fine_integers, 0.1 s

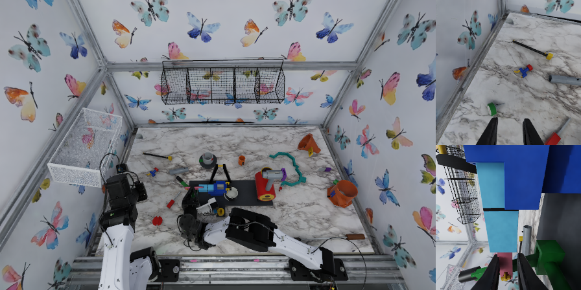R 294 171 66, 100 -1 0, 0 0 -100, 24. L 264 385 171, 75 23 -61, 30 -95 1, 29. Camera -114 60 881, 63 0 -77, -1 -100 0
29352,17137,6630,-12061,12140,-12143,2352,26369,38535,17075,-26841,-4153,-13133,2895

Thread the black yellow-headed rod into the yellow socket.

29273,17172,6835,-12027,12137,-12088,2276,26372,38539,17082,-26832,-4158,-13146,2936
